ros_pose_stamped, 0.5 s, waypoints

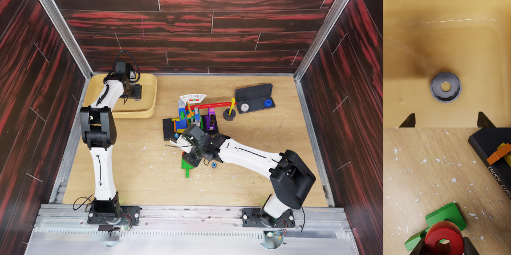R 227 17 100, 23 43 -87, 88 -48 -1, 36. L 565 293 65, 44 -2 -90, -4 -100 0, 60. Camera -137 -15 981, 49 2 -87, 2 -100 -1
right_pose: {position: {x: 0.2271, y: 0.0171, z: 0.1001}, orientation: {x: -0.833, y: -0.493, z: -0.214, w: 0.131}}
right_gripper: {position: 0.0357}
left_pose: {position: {x: 0.5647, y: 0.2934, z: 0.0647}, orientation: {x: 0.974, y: -0.020, z: 0.225, w: 0.004}}
left_gripper: {position: 0.0598}

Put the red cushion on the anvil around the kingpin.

right_pose: {position: {x: 0.2264, y: 0.0148, z: 0.0970}, orientation: {x: -0.835, y: -0.489, z: -0.216, w: 0.128}}
right_gripper: {position: 0.0000}
left_pose: {position: {x: 0.5647, y: 0.2934, z: 0.0647}, orientation: {x: 0.974, y: -0.019, z: 0.224, w: 0.003}}
